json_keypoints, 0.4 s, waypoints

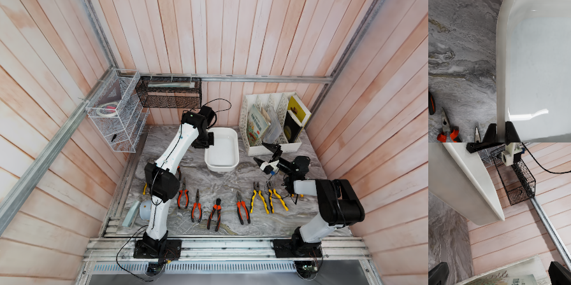R 378 -162 208, 58 81 8, 26 -28 92, 89. L 408 102 210, 25 -14 -96, -3 -99 14, 6. Camera -121 73 892, 63 -1 -78, -1 -100 1
{"right": {"points": [308.4, -259.5, 198.4, 363.4, -146.9, 157.4, 392.1, -177.3, 258.5]}, "left": {"points": [378.5, 118.5, 325.6, 407.7, 89.1, 212.2, 408.4, 115.0, 208.7]}}

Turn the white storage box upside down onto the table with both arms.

{"right": {"points": [356.1, -224.8, 197.1, 385.6, -108.7, 141.8, 387.3, -108.7, 251.4]}, "left": {"points": [361.6, 105.8, 328.9, 388.4, 81.4, 214.1, 388.4, 101.2, 211.6]}}
